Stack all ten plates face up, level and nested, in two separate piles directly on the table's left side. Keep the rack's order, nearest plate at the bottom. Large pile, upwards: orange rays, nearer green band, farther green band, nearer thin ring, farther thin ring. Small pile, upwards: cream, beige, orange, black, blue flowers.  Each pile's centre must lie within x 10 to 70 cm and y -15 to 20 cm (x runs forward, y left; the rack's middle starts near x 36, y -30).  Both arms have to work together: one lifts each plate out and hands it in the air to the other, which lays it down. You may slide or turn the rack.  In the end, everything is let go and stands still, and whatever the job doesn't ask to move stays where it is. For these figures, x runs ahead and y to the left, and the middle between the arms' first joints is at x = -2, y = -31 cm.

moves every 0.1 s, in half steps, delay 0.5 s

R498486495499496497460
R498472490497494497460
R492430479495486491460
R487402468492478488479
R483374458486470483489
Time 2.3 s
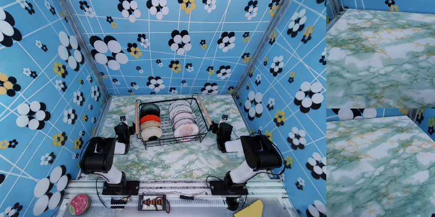C551 R599707382531538587595493469093 L430706381480538590598503521093

R481368453478464480500
R468386447469456476500
R457414442460450472500
R435454448453442467500
R418474452451434462500
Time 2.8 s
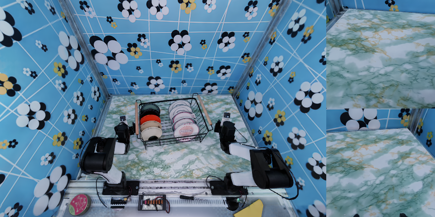C551 R598689378526533591596490476034 L430706381480538590598503521093

R403488456453428458500
R391490460456422455500
R385496464458418456500
R388498463461418455500
R391514460462418456500
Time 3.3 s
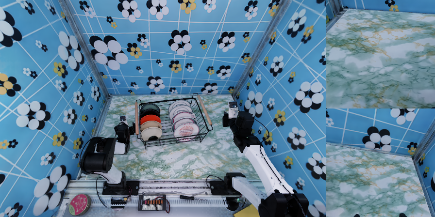C551 R592661372508539592596472504034 L430706381480538590598503521093

R392530458465418455500
R396558458465420455500
R398576459465420455500
R407578462470426459500
R415570466475430463500
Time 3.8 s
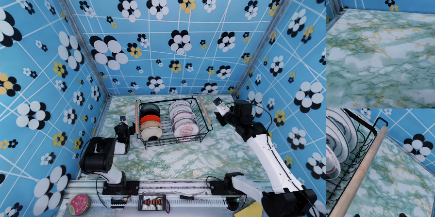C551 R571655369479559578571454553034 L430706381480538590598503521093

R438546471481446472500
R454528476486458481500
R476510479491474490500
R486502481493484495500
R492500483494490498500
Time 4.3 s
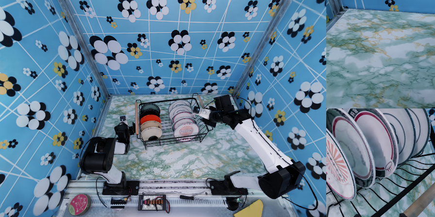C551 R551668365467580551524455586034 L430706381480538590598503521093

R491498485496492500500
R490498487496494500500
R490496487495494502500
R492496488495496502500
R495500491
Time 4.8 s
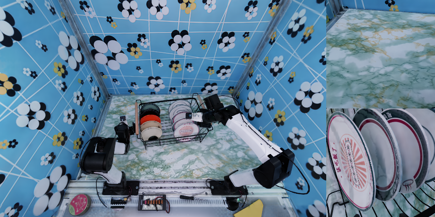C551 R546672364467584542507457590034 L430706381480538590598503521093

R498504495
R499504497
hold
hold
hold
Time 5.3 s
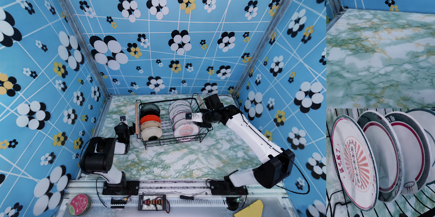C551 R545671362466585541505459591034 L430706381480538590598503521093

hold
R498510506
R496520509
R489542515500498500500
R484564522498496499500
R482570523
R480562526
R482546523
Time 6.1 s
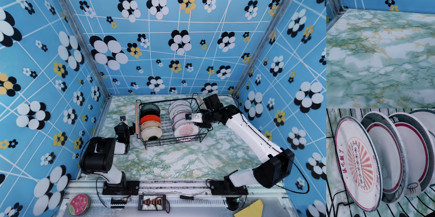C551 R545672362465585539505460591034 L430706381480538590598503521093

R482536521506500502500
R487524505508500501480
R492516492510500502479
R501506478512502503488
R510494465513504501500
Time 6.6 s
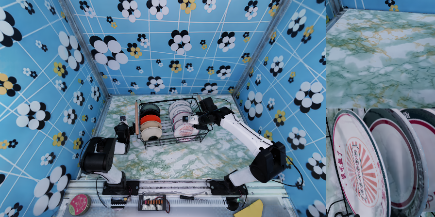C551 R543684365466587536503462593034 L430706381480538590598503521093

R512492466511504500500
R511494474509504499500
R511498489506506501486
R511500496504506500486
R511504496501506498500
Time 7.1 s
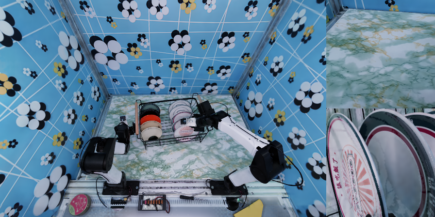C551 R540686364463584540502457590014 L430706381480538590598503521093

R510504498501506498495
R510504498501506498495
R512496498502506501495 L489496495500500500460
R512488498500504504495 L479492489500500500460
R517464501499504513495 L456478475499500497463
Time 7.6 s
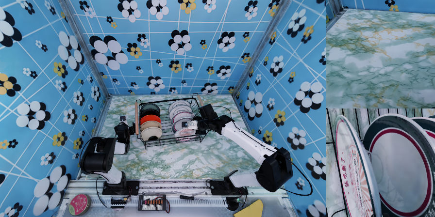C551 R541685361462582542502455589005 L430706381480538590598503521093

R519442502499504523495 L438464462499502497483
R518412503494506534495 L449436461496506485491
R514390504493506543495 L477424462488510473500
R494380508482516551495 L515406470477516453500
R480382515476524557495 L537392475470518437500
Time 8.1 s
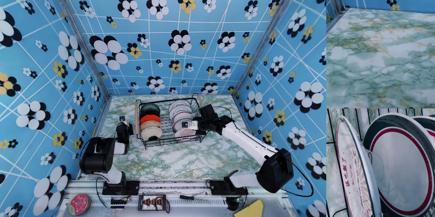C551 R541685360462582542503455589005 L427706380479538590597502522045

R469390526466536559495 L551398467460518426500
R464404534455544559495 L558416455452518419500
R461420535448550560495 L580440451447516414500
R459424535446554560495 L601448452448514413500
R452440532445556561495 L632466461448514413500
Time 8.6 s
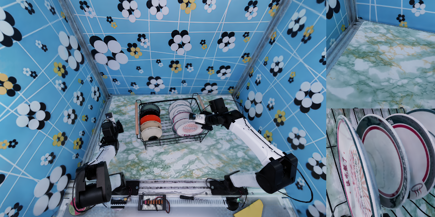C551 R547671363452578541522465591005 L418681376485538591597488521037

R444452530445558561495 L655472468451514412500
R436464532445558561495 L665470475455512413500
R426464536450558561495 L660462482457506416500
R419456542455556564495 L650452486460502420500
R419452546457558564495 L643444492464500421500
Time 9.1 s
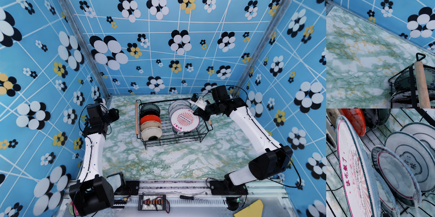C551 R541659370443574536556503583005 L430660374514555582584449519037

R422452549457558564495 L612450493471498435500
R422458549457560564495 L582454496478498449500
R422462549455560564495 L545462502490496467500
R424462550458560563495 L524466506498498480500
R429460554459560561495 L511470505503498488500
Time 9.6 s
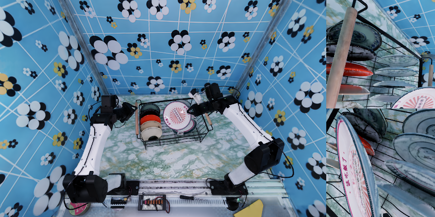C551 R531661373437570533576546547005 L462653372549558565554421529037

R434460559462560558495 L509474504503500493500
R447458553472550549495 L507474503504502495500
R458456547485540541495 L508474501506502496500
R472452540498526530495 L508480501506504496500
R481450535508516523495 L505490498
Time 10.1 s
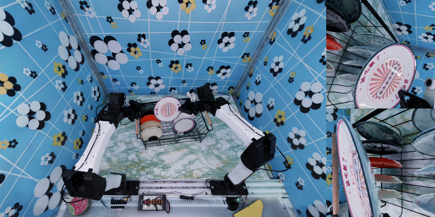C551 R518662377431563535567575497005 L471651371559554560537416540037

R485454530514508517495 L503494499
R486454529518504514495 L501496498
R486454527520502513495
R486454527521500511495
R487458525519500511495
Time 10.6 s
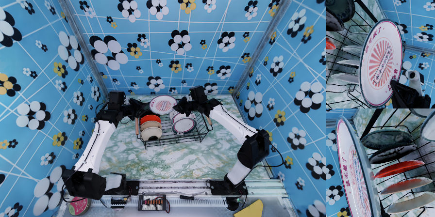C551 R513662381430560539550580466005 L472648372560552560535415538037

R489462519518500510495
R491468516515498506495
R493474510511498505495
R497482507507498503495
R498486504
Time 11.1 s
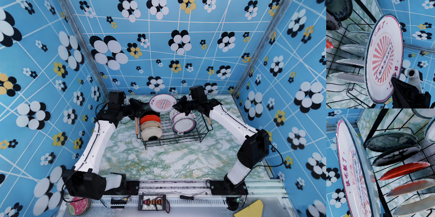C551 R512660383429557542546582467005 L472648372561552560535414538037

R499492502
R500496500
hold
hold
hold
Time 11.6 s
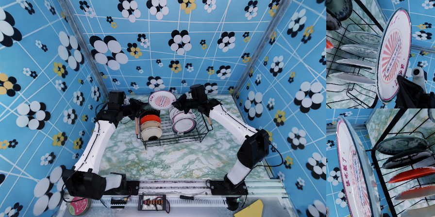C551 R511657385428553545544585471005 L472648372561551560535414538037

hold
hold
L508508508
L516514513497500501500
L532530527
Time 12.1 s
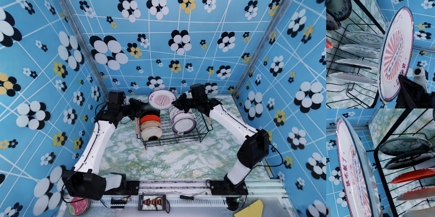C551 R511657385427552545544585472005 L472648371561551561535414537037

L545546541493498501500
L542556549491494501500
L534556547491492501500
L517544538493490501500
L509530530496492500500
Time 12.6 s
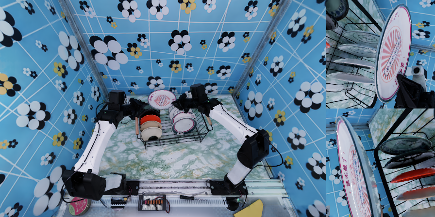C551 R510656385427552544544585473005 L476647372563550560536413535037

L502524520496492500500
L501524513495494502500
L500526511493494501464
L499528508492496503464
R499504497 L500526511493496501486
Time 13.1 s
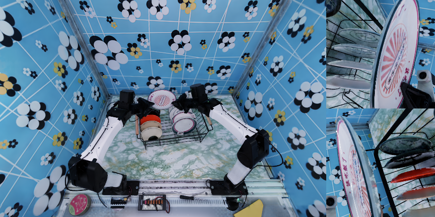C551 R510656385427552544544585473005 L482653378563551559536414536037

R498508495 L501520509495496502500
R498508495 L501518509495496502500
R498506495 L501516507
R496502494498500499533 L500512504
R494500493499498502533 L498508504
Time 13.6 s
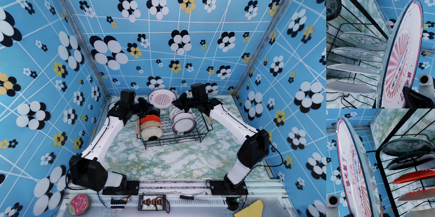C551 R511656385427551545543586473005 L482653378562551560535414537004

R496500494497500501524
R503506497 L500482500505502498497
R503506497 L501480498507502499498
R504506500 L501480498507504499498
R504506500 L501480498505504498498
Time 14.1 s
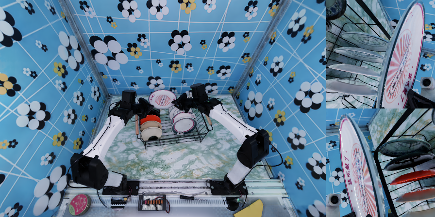C551 R510656385427551545544586473036 L482658380560555558535417542004

R514500493 L501482498505502498498
R523492488 L503482497506502496498
R543482475502498494500 L491482501505498498498
R561472463506494492500 L477484503505494498498
R567484461518480479500 L442490512505484498498
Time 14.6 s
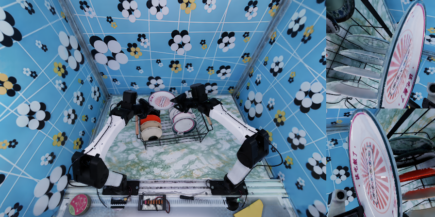C551 R510656385427551544543586472037 L482658380559555559536417542004

R566504467526468465500 L408498522503472497498
R554538471532456451500 L371506527503462499498
R546554474536448441500 L356510532503456499498
R544550473543442440500 L348510535505452498498
R544548478546438439500 L346508539507452499498
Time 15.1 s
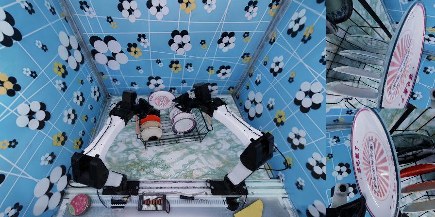C551 R516649381426549545545587478037 L479657380558554560535416541004

R544554478545438436500 L346506540509450499498
R546556478545438436500 L342502543509448499498
R547560481543438436500 L355520549508450501498
R551562483544440434500 L366540554504452500498
R554560486545440435500 L398572561503458499498
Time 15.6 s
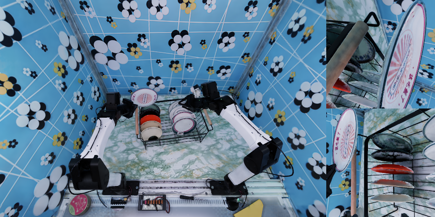C551 R524652376430559540569571516037 L450661386538556574522417551004

R555558484546442433500 L422594565503462497498
R557556483546442433500 L447614569505466498498
R559556480544442432500 L460622572507466499498
R562552477545442435500 L465618576511466500498
R562548477545442435500 L472612580514468502498
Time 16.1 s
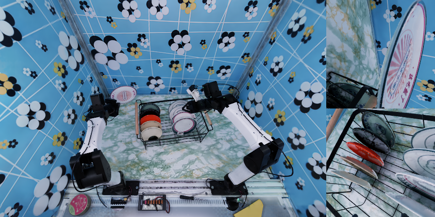C551 R530656373438569536572533561037 L423665393514554583508416553004

R560548478545442435500 L472594575518470503498
R555542482547442435500 L473580569520470504498
R543548492542448442500 L473550554518474503498
R533552499537454449500 L476528542518478503498
R518552508525468463500 L481504529516482503498
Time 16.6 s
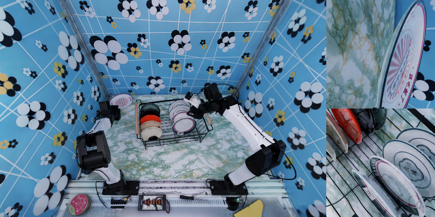C551 R538663370452578541546482587037 L417697405500559581498419559004

R512550514514480473500 L483492523514486502498
R508534512507490483500 L487490516513488501498
R508528506501496487500 L488494512509490499498
R509530499496498489500 L489498511506490501498
R511532496493500491500 L492500509506492501498
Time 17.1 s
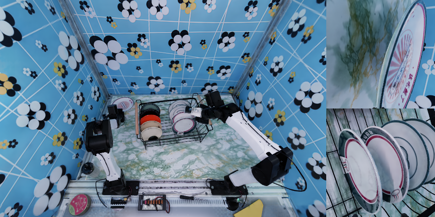C551 R543670369461579548511452587037 L415709412492556582494417556004

R511534494491500492500 L492500508504492500498
R511534494491500492500 L494500504504496500498
R509530493491500492500 L497498503
R509526495492502494500
R507518494493502495500
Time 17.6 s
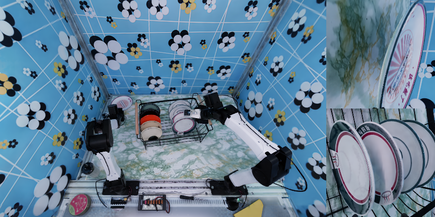C551 R543669371461577551507447585037 L414708413490554584493416554004

R504510495 L501504498
R503504497 L502506496
L502504496
L502504496
L502504496
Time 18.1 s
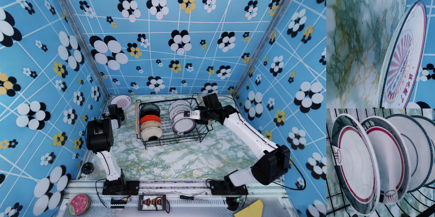C551 R544673371464580549505450586037 L414707414488552585492414551004

L502504496
L501504498
L501504498
L501504498
L501504498
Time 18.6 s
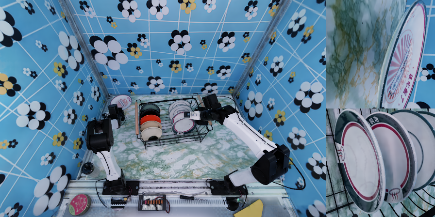C551 R544674370465581548505451587037 L414707414488552585492414551004

L501504498
L501504498
L501504498
L501504498
L501504498
L501504498
R495506507 L500512496
R490514513 L501518494496502500498
R482532523 L502534490494504499498
R474544530 L504542491492506499498
R472548529 L503542493494508498498
R472542529 L503536497498508499498
R479528519506500502476 L499518502
R483520510506500502476 L495500507506502501498
R489510491506500502487 L496498505
R491504475 L495498502
